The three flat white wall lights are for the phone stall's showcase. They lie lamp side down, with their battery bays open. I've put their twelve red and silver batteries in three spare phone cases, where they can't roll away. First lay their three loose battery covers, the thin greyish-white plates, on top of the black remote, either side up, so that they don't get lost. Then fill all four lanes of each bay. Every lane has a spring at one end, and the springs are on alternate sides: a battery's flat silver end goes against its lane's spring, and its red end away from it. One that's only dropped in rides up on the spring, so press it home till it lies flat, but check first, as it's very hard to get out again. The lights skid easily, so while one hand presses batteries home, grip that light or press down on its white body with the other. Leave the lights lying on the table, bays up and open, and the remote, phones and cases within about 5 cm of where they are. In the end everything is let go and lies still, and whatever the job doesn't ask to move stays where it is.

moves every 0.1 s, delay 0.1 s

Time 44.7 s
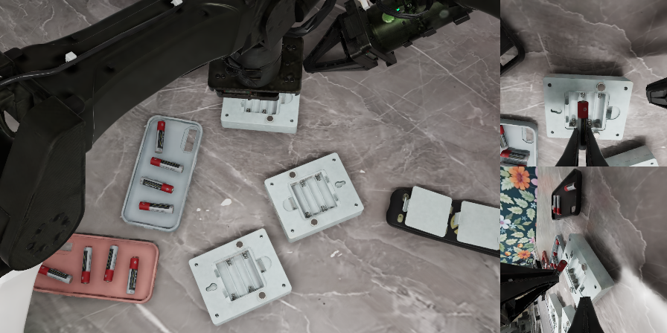C569 R509667351417554485550583525000 L497670341504598520599498488009

L509500498499503496500
L507499498499503497500
L507498497499502497500
L506498497498502497500
L506498497498502497500
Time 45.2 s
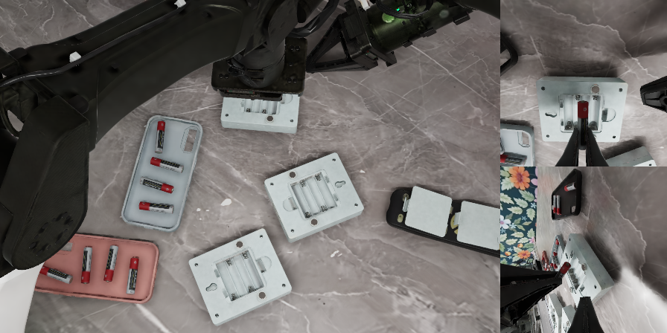C569 R509667351417554485550583525000 L498671341506598520599497486009

L505498497499502498500
L504498498
L502498499
L501498500
L500498501
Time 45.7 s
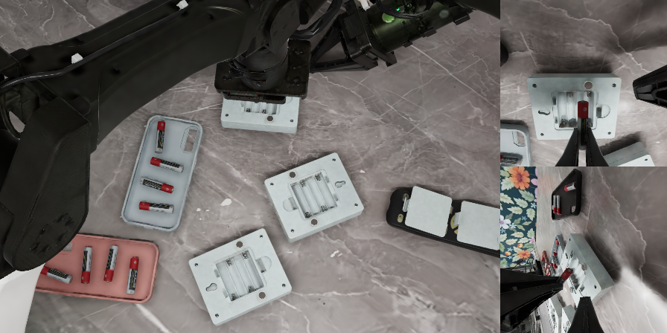C569 R509667351417554485550583525000 L500671340508598518599495484009

L500498502
L499498502
L499498502
L500498501
hold
hold
L499498502
L500498501
L500498501
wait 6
L499503501499499500500
L498506501
L498509501498499501500
L497511501
L497514500497500502500
L497517499497500503500
L497516499497499502500
L497514500497499502500
L497512500498499502500
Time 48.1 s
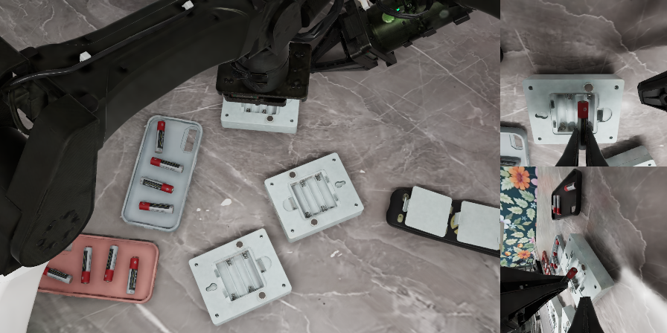C569 R509667351417554485550583525000 L500673340507598517599496484009

L497511500
L497510500
L497510500
L497510500
L497510500
L497509500
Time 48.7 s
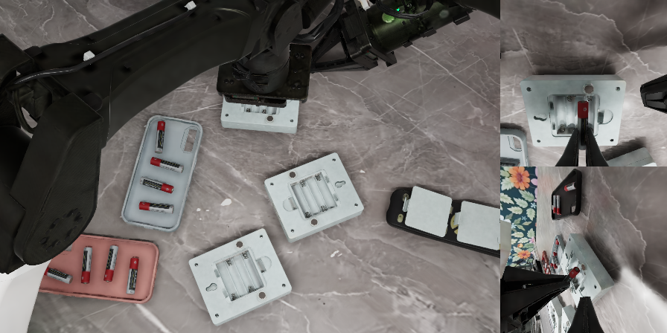C569 R509667351417554485550583525000 L500674340506598516599496484009

L497505500
L498502500
L498500500
hold
hold
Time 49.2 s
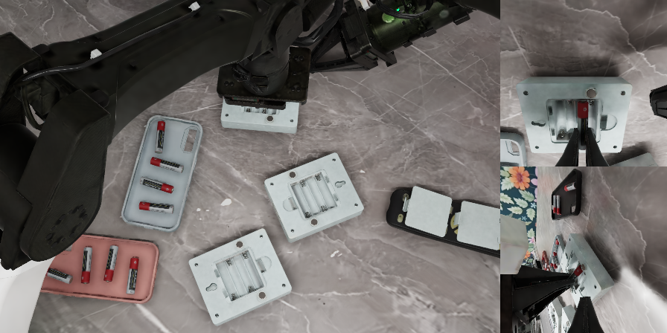C569 R509667351417554485550583525000 L500676340506599516599497484009

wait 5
L499500499499500500506
L499500500500500500506
L500499500500500500505
hold
hold
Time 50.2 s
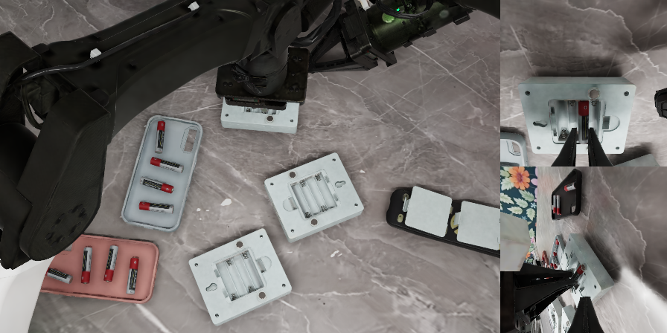C569 R509667351417554485550583525000 L499676340505599515599497484014

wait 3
L501486502502502498500
L501472504504503496500
L494465509504511496500
L487458514505519495500
L480461522505525495507
L478467526505529494507
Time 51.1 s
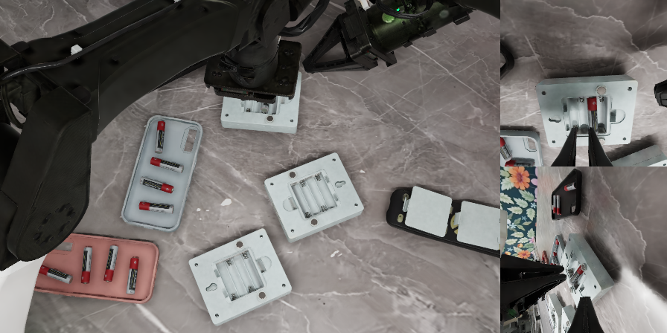C569 R509667351417554485550583525000 L495672342507599516597497476015

L479476528504532494500
L480481528504534495500
L482483529505534494500
L482487530505535495500
L482493529504535495500
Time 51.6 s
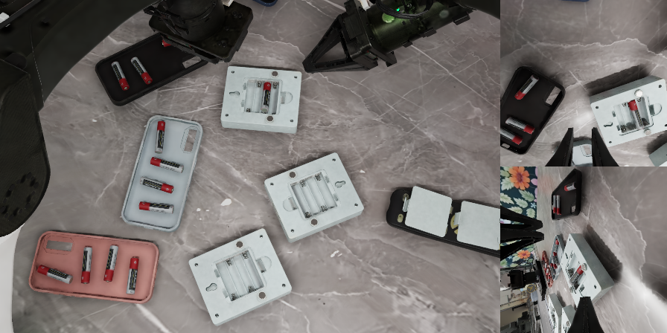C569 R509667351417554485550583525000 L484666354515598516585496447020

L482498529504535496500
L484507525503535496500
L486512521503535496500
L492517516504533496500
L498518512504530495500
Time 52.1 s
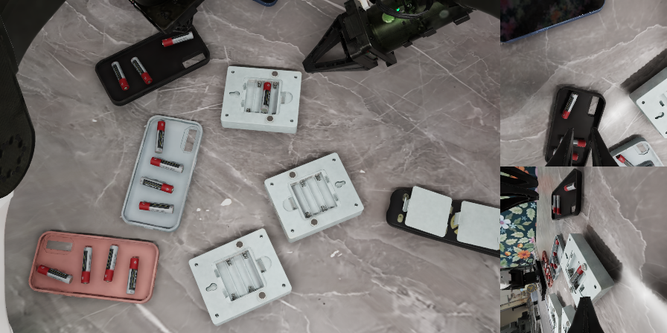C569 R509667351417554485550583525000 L473667364521597513561497421020

L504517511505526495500
L507514509504520494500
L507515507503516495500
L506515505503513495500
L506515504502512495500
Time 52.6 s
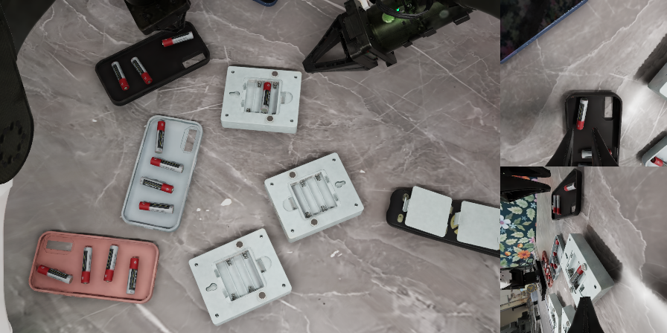C569 R509667351417554485550583525000 L472672367525596511540499408020

L506515503502510495500
L506514504502510495500
L506514504501509495500
L506513504501509495500
L506511503501507495500
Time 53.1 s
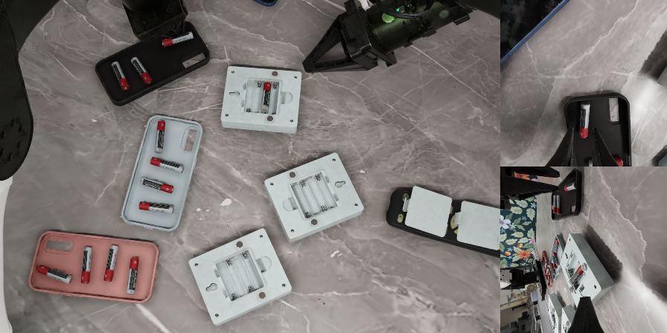C569 R509667351417554485550583525000 L471676367527596510531501405020

L506507503501505495500
L507505502501503495500
L507504502500503495500
L507504501500503495500
L507504501500502495500
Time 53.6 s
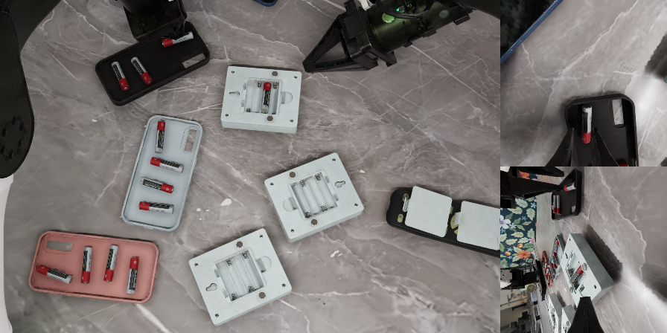C569 R509667351417554485550583525000 L471677368528596510528501404020

L506504501500502496500
L504504500
L502503500
hold
hold
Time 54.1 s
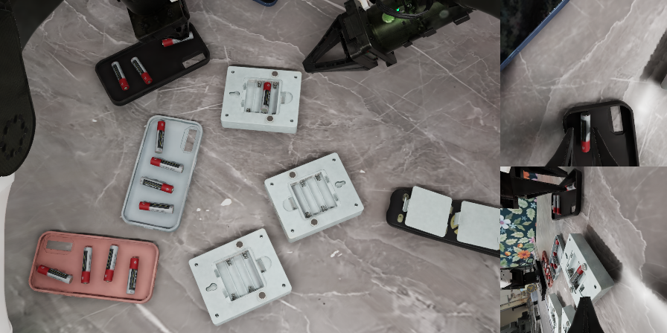C569 R509667351417554485550583525000 L473678368532594509526500403020

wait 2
L499506499498500501500
L498512497497499501500
L498516496496499502500
L497517495496499502500
L497514496496499502500
